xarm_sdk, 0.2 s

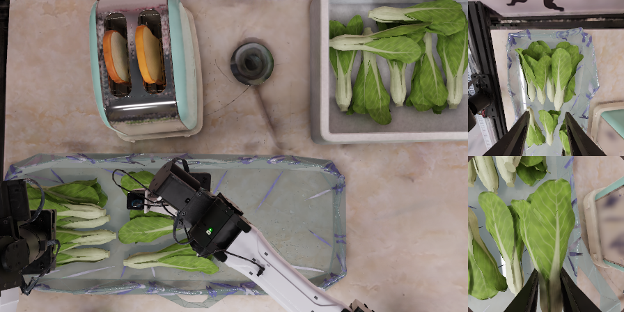R 329 142 83, 14 40 -91, 99 -6 12, 30. L 255 374 174, -1 20 -98, 100 1 -1, 56. Camera 366 10 953, 4 3 -100, 0 -100 -3
right.set_servo_cartesian([329.3, 142.4, 82.8, 172.3, -23.7, 89.6])
right.set_gripper_position(272)
left.set_servo_cartesian([255.0, 373.8, 174.3, -179.4, -11.4, 90.5])
left.set_gripper_position(502)

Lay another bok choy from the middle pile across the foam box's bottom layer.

right.set_servo_cartesian([328.3, 146.4, 89.8, 171.9, -24.7, 90.2])
right.set_gripper_position(228)
left.set_servo_cartesian([255.0, 373.8, 174.4, -179.4, -11.4, 90.5])
left.set_gripper_position(500)
